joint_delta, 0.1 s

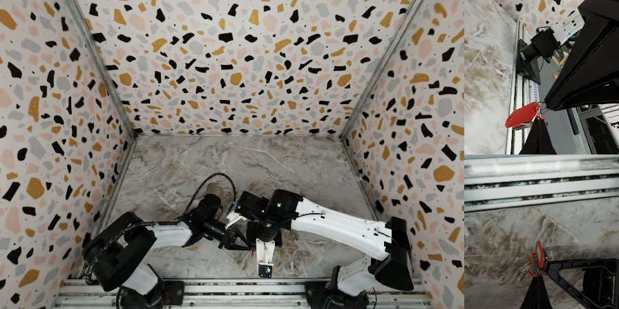R joints 63 89 79 -75 -8 -112, 108 -34 158, -8 14 -99, 8 99 14, 2. L joints -42 87 28 27 71 -23, 112 -8 134, -42 -89 -18, -59 12 80, 2. Camera -121 57 875, 64 -1 -76, 0 -100 2

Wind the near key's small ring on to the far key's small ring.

R483506500493483529498 L490527427755425410498
